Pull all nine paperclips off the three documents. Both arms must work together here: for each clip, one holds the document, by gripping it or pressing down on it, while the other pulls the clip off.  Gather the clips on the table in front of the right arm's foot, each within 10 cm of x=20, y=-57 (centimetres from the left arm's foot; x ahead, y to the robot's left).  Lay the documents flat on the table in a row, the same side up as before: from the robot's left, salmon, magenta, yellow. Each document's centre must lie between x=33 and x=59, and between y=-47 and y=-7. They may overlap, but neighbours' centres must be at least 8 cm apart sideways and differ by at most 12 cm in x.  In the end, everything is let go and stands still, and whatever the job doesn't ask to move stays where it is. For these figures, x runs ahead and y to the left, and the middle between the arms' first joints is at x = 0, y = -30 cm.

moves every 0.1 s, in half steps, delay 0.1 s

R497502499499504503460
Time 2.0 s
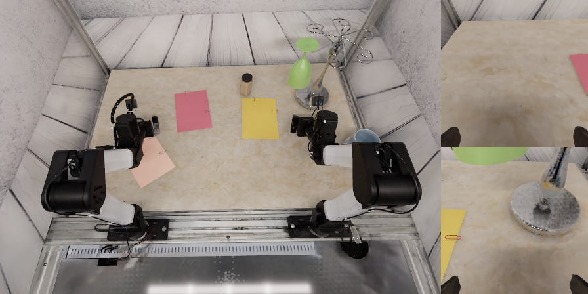C562 R579687381505546588600495496095 L416685381486543589599506513095

R496502497496508505460
R494506497491522509460
R489506497488532516478
R487500500487542518486
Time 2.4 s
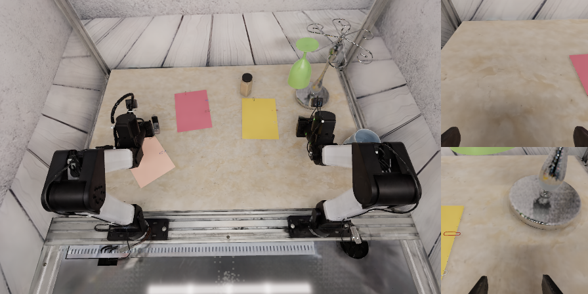C562 R578689380508550586600497493042 L416685381486543589599506513095

R493494504486550521500
R497496499485554522500
R501504493483558523500
R504514486480558522500
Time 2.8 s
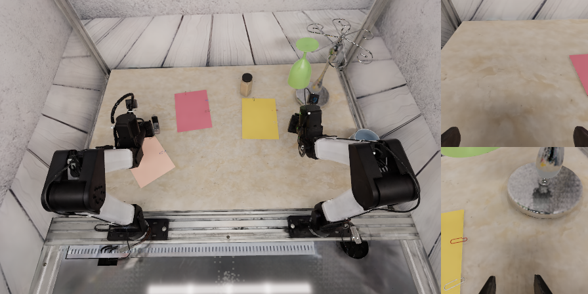C562 R573688381517557581597506475034 L416685381486543589599506513095

R502522483477558521500
R501522481476558520500
R500520479476558520500
R499516478476558520500
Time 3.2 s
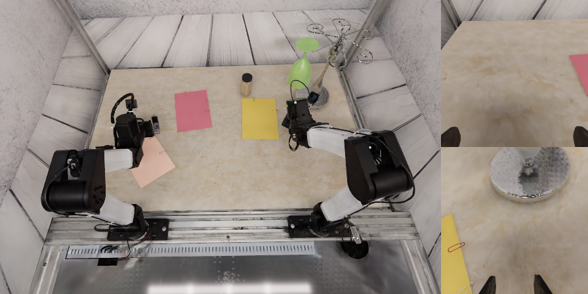C562 R571690381528567569587513452034 L416685381486543589599506513095

R500518475476558520500
R499518473475556518500
R498518471475556516500
R497516470475556516500
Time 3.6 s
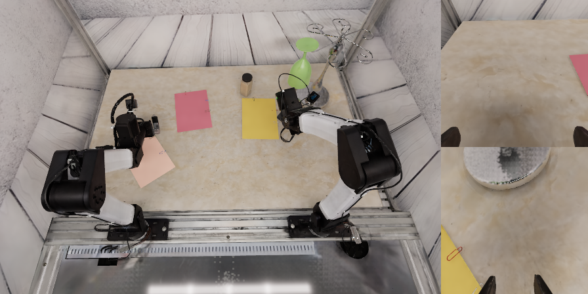C562 R568692381534577554570517431034 L416685381486543589599506513095

R497516470475554516500
R495516466475554516500
R491518466473552517500
R488518465474550519500
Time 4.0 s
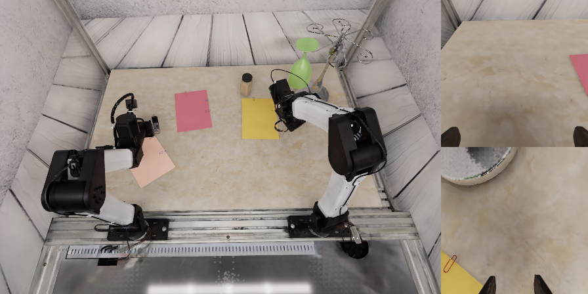C562 R567693381538585538549517414034 L416685381486543589599506513095

R485518465472550520500
R486516462470550521500
R486516462469550519500
R489516463469550519500
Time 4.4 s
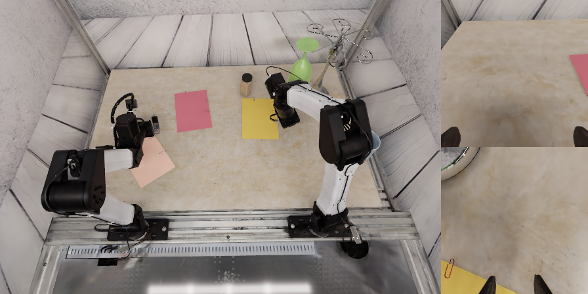C562 R563695381534591522526514405034 L416685381486544589599506513095

R491516462469550519500
R490512473472542515500
R489510483474536512500
R483510498480524504500
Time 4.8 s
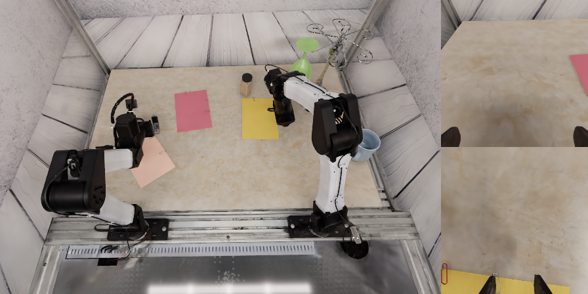C562 R559697381526596508505507400034 L416685381486544589599506513095

R482508505482514501500
R488508502483508498500
R492506498484506495500
R493504492486504494500
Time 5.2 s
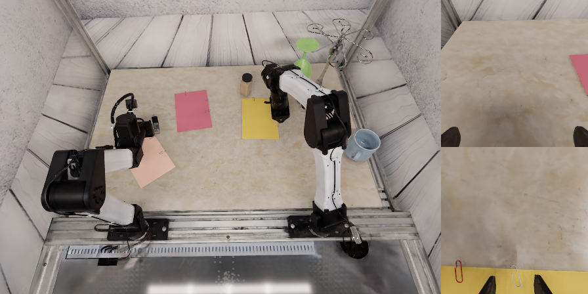C562 R556698387523597504497505400034 L416685381486544589599506513095

R495504491486502494500
R494504489486502494500
R493504488486500494500
R495504482486500494500
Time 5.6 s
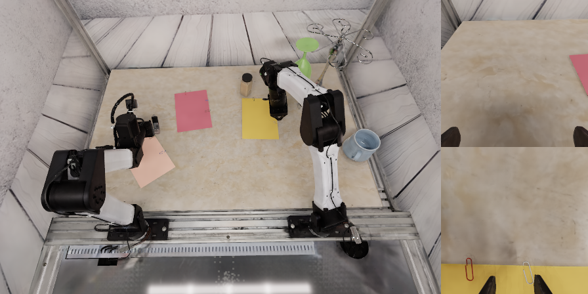C562 R555699390523597503496505400034 L416685381486544589599506513095

R495504482486500494500
R494504485486500494500
R495506487487500493500
R499506480487500493500
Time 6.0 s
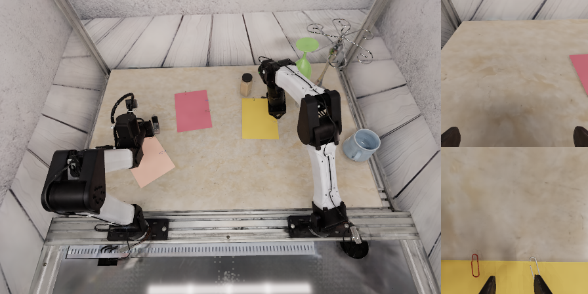C562 R554699392523597503496504400034 L416685381486544589599506513095

R500506475487500493500
R502504474487500493500
R503504476488500495500
R503504476488500495500
R503504476488500495500
R503504476488500495500
R503504476487500493500
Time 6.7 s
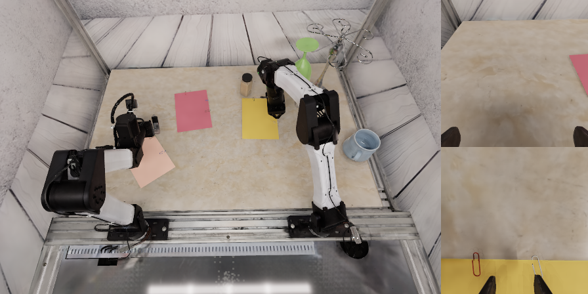C562 R553699392523597503496504400034 L416685381486544589599506513095

R502502478488500495500
R500502484491500496500
R501500490495500496500
R502500492
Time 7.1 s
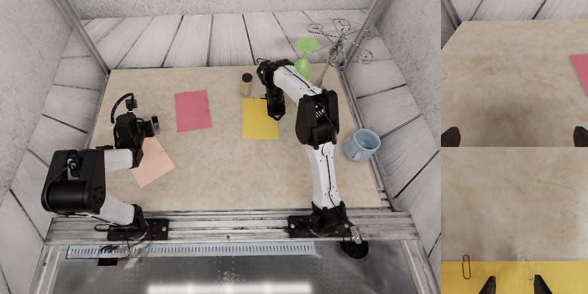C562 R553699390524597499496500400034 L416685381486544589599506513095

R501500493
R501500493
R502500495
R503500494
R503500494
R503500494
R503500494
R503500494
R503500494
R502500495
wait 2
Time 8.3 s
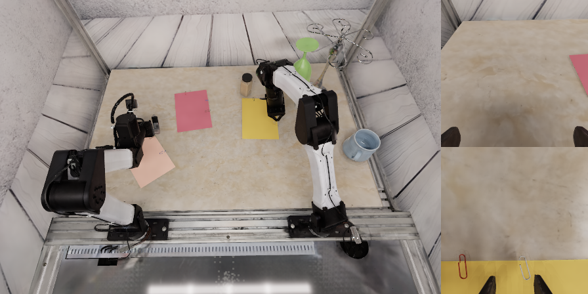C562 R553699389525597498496499400034 L416685381486544589599506513095

R504500500
R504500500
R499508494499488498500
R495516487499476498500
R496516488499476498500
R494506497504476500500
R493490513513478502500
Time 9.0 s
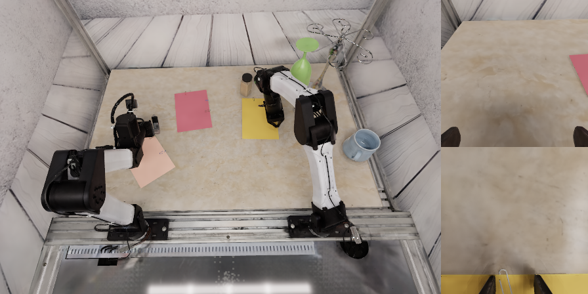C562 R553705384527596494502493400034 L416685381486544589599506513095

R491494509513480502500
R491498509511486503500
R493504508508490502500
R492510507506492503500
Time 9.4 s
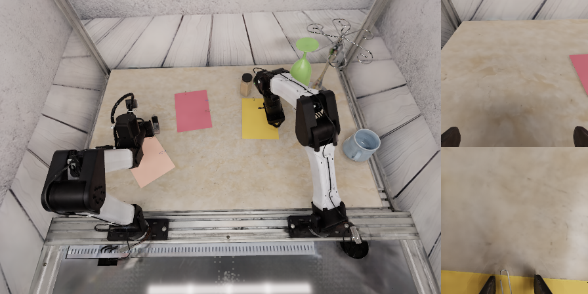C562 R553705385528596498508495400034 L416685381486544589599506513095

R492514507506492506500
R492514507506494506500
R492514507503494505500
R492514507503496505500
